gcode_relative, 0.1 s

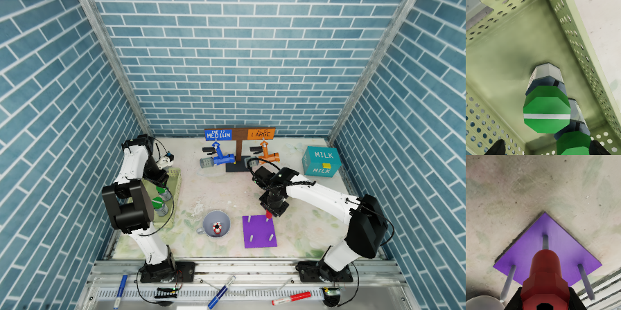R 206 -103 119, 1 0 -100, -70 -72 -1, 36. L 328 388 144, 1 0 -100, -51 -86 0, 68. Camera -128 61 883, 64 -1 -77, 0 -100 1

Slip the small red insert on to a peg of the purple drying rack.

T1 G91 G1 X0.8 Y0.8 Z-6.2 A0.2 B-0.2 C0.0 S0.0
T2 G91 G1 X0.0 Y0.0 Z0.0 A0.0 B0.0 C0.0 S67.8
